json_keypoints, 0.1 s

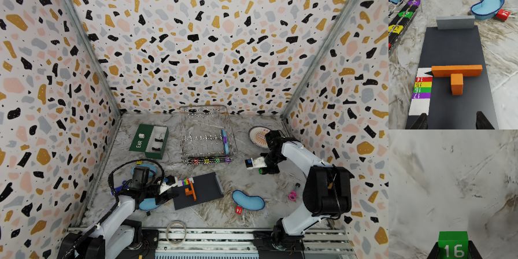R 291 -294 75, 1 5 -100, 100 2 1, 24. L 182 146 87, 24 -81 -53, -96 -28 -2, 46. Camera -110 67 870, 64 -1 -77, 1 -100 2
{"right": {"points": [290.6, -300.7, 194.4, 269.3, -294.7, 74.4, 313.7, -293.8, 74.8]}, "left": {"points": [152.2, 243.8, 150.7, 149.9, 137.1, 86.7, 213.2, 155.3, 88.0]}}

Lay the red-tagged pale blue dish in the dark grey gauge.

{"right": {"points": [291.3, -304.0, 165.9, 272.6, -299.2, 46.4, 304.7, -291.4, 46.2]}, "left": {"points": [150.0, 243.4, 150.4, 142.9, 135.3, 88.8, 207.6, 152.1, 88.1]}}
